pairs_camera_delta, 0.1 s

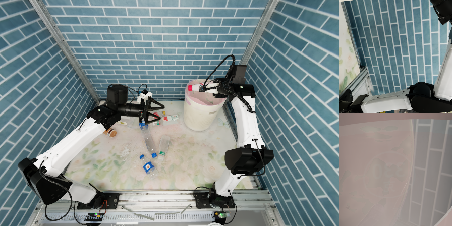R 253 -150 693, -12 -29 95, -4 -96 -29, 43. L -43 -1 550, 97 9 21, 23 -52 -82, 94. Camera 797, 1 -64 -77

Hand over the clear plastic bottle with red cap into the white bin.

R: position x=+15 y=+0 z=+9 rotation rx=-2.3 ry=+2.6 rz=+1.9 grip=-18 | L: rotation rx=-0.1 ry=+0.0 rz=+0.0 grip=+1
